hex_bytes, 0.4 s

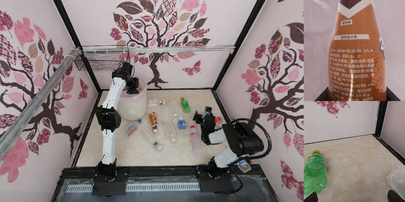R 371 753 528, 22 24 95, 97 2 -23, 89. L -112 620 659, 34 84 43, 0 -45 89, 59. Camera 868, -1 75 66, 100 1 0

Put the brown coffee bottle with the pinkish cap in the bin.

8008008008008008000008AB70E9E58DC7D17C2666
